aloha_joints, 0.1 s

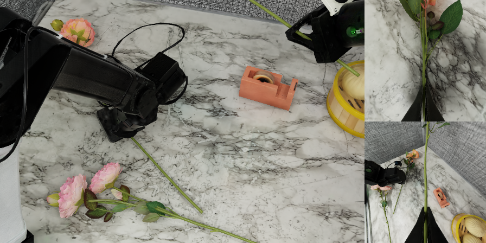R joints 21 101 97 -42 -31 -22, 404 -47 275, 37 69 -63, 85 -52 -6, 4. L joints -23 109 56 -25 -33 -68, 353 255 14, 37 44 -82, 75 -66 -2, 4. Camera -116 -6 711, 58 15 -80, 26 -97 0
[-0.408, 1.901, 0.975, -0.437, -0.584, -1.180, 0.04, 0.366, 1.762, 1.694, -0.732, -0.533, -0.392, 0.04]

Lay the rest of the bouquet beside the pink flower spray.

[-0.406, 1.834, 1.082, -0.610, -0.530, -1.147, 0.00, 0.366, 1.762, 1.694, -0.732, -0.532, -0.392, 0.00]
